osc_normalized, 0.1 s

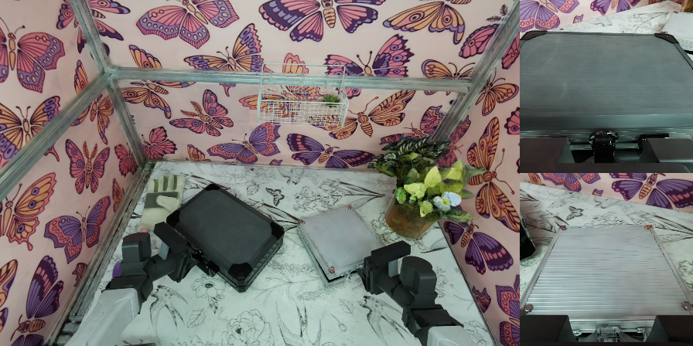R 274 -242 69, 81 33 -49, 38 -93 0, 22. L 273 252 73, 69 -53 -50, -60 -80 2, 20. Camera -82 47 822, 69 3 -72, 5 -100 2

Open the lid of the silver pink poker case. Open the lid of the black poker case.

[0.000, 0.000, 0.000, 0.000, 0.000, 0.000, 1.00, 0.001, -0.002, 0.029, 0.009, 0.019, -0.003, 1.00]
